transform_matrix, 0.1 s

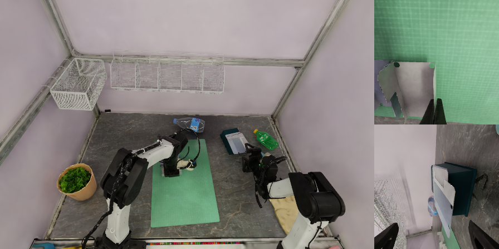R 454 -218 92, 93 27 -27, -26 -7 -96, 92. L 320 145 46, 2 -2 -100, -98 -20 -1, 1. Camera -95 85 881, 66 1 -75, 7 -100 6
right matrix: 0.276 -0.258 0.926 0.454 -0.961 -0.069 0.267 -0.218 -0.005 -0.964 -0.267 0.092; gripper: 0.092
left matrix: 0.201 -0.979 0.018 0.320 -0.979 -0.201 -0.024 0.145 0.027 -0.012 -1.000 0.046; gripper: 0.001

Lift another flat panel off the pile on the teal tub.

left matrix: 0.186 -0.982 -0.010 0.322 -0.982 -0.186 0.009 0.152 -0.011 0.009 -1.000 0.039; gripper: 0.000
